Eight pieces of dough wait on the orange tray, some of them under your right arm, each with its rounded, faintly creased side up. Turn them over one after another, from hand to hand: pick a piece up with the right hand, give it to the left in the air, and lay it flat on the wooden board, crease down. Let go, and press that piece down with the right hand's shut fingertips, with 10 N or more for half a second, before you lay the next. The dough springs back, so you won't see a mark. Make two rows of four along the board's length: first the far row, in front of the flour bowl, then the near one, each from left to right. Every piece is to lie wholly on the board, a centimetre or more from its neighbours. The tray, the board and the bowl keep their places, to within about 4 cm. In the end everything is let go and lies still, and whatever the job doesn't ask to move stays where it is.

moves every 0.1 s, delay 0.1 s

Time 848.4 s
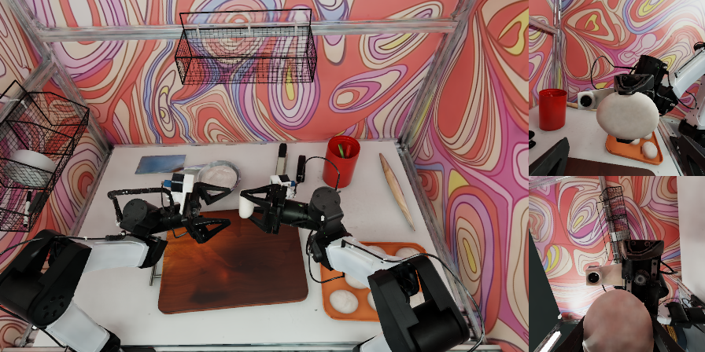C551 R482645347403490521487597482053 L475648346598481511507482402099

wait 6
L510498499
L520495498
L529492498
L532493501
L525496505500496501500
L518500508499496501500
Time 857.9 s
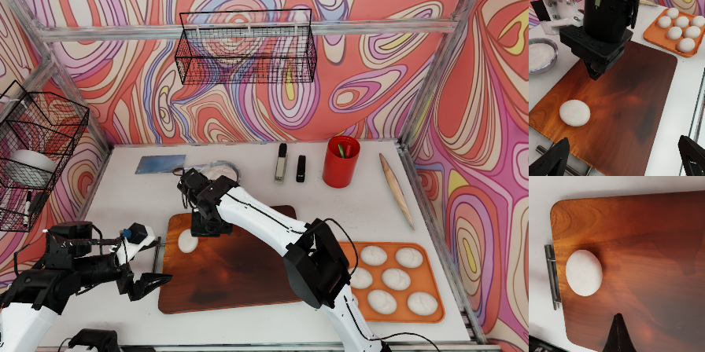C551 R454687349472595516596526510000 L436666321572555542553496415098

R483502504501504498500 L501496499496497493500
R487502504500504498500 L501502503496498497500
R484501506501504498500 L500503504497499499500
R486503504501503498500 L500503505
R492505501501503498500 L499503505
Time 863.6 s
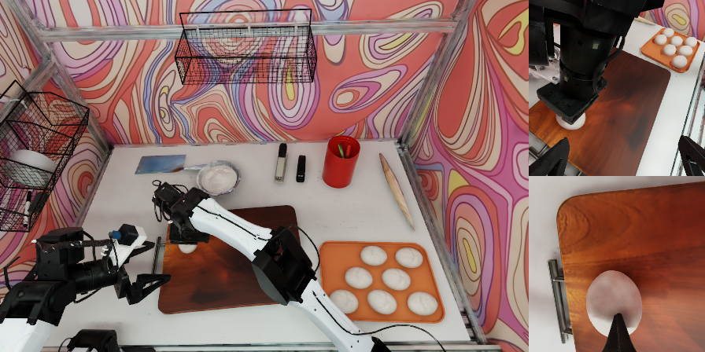C551 R439698351475595517597524507000 L436663320575550544556490418098

R516475494501495500500
R532477486501491499540
R540470484503488500540
R538467487505486503540
R532464494507485507531
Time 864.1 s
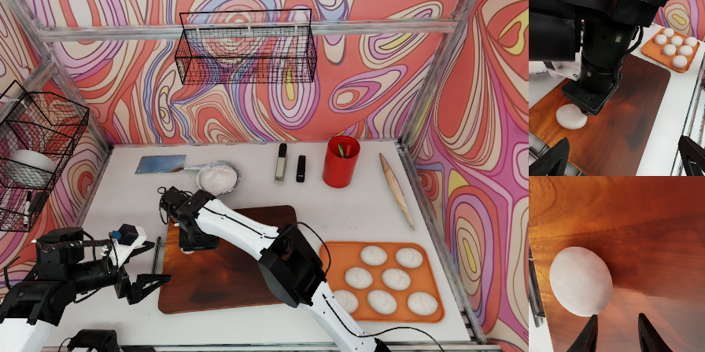C551 R450698344482598512598516513043 L436663320575550544556490418098

R530467496508484507523
R530471494508483507508
R530475492507483506500
R530476491507482506500
R530476491507482506500
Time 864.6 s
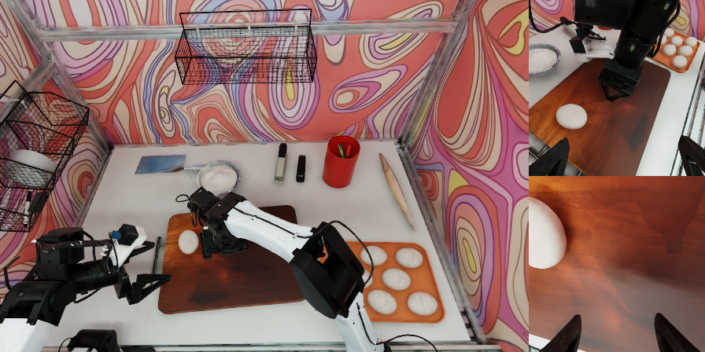C551 R467695339481598512594515530070 L436663320575550544556490418098

R531478490507482506500
R532480489507482506500
R532481489507482505500
R532483488507482505500
R532484488507482505500
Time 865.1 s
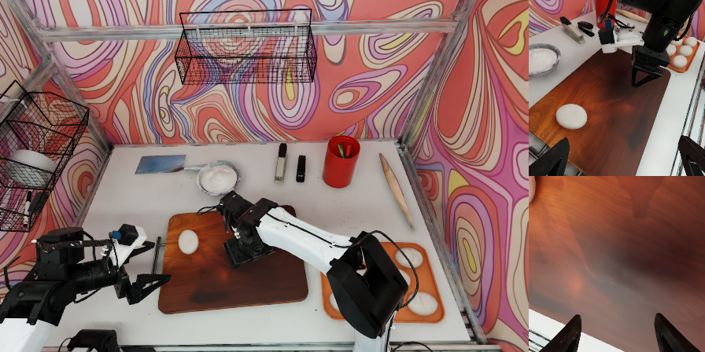C551 R483693334480597510587513547070 L436663320575550544556490418098

R533486487506482505500
R533487487506482505500
R533488487506482504500
R533489486506482504500
R533490485506481504500
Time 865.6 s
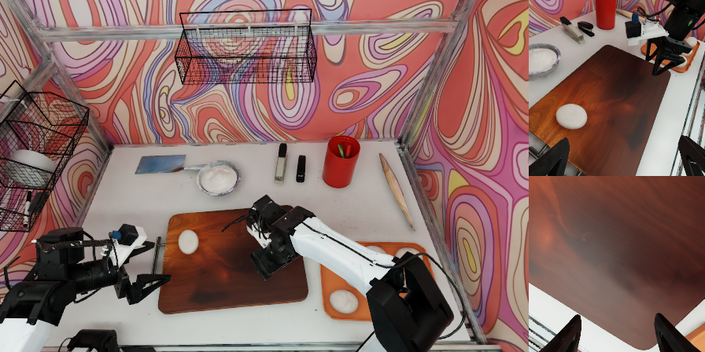C551 R499692328479597510578511562070 L436663320575550544556490418098

R535492483505481503500
R535494481504481502500
R535495480504480502500
R536496479503480502500
R536497478503480502500
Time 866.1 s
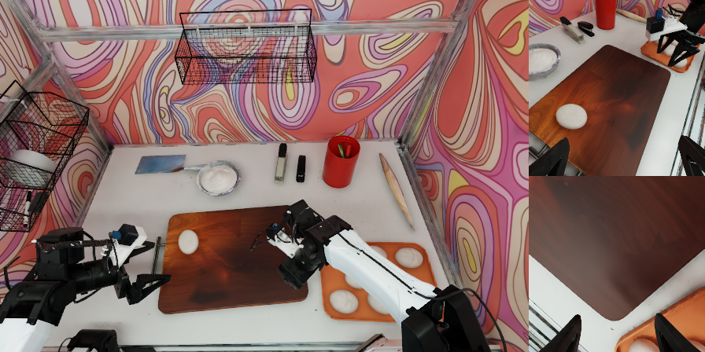C551 R515692323478597510566507575070 L436663320575550544556490418098

R535498478503480502500
R534500477503479502500
R534501476503479502500
R533502476503479502500
R519500481503482502500
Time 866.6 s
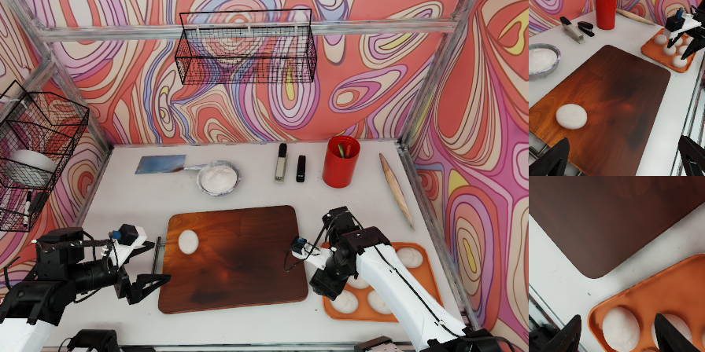C551 R534694317479597509551504586070 L436663320575550544556490418098

R516501483502483502500
R514501484502484503500
R517503484502486503500
R510500486502488503500
R504501488502489504500
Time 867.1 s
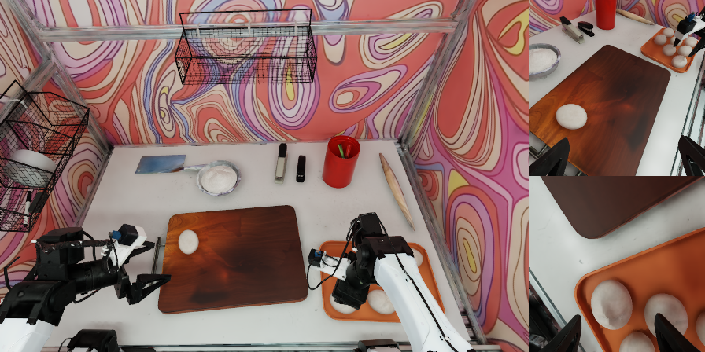C551 R543696314479598507541502591070 L436663320575550544556490418098

R503502490502491504500
R503503489502493504500
R502502491502494504500
R501501493503494504500
R501501493502495504500
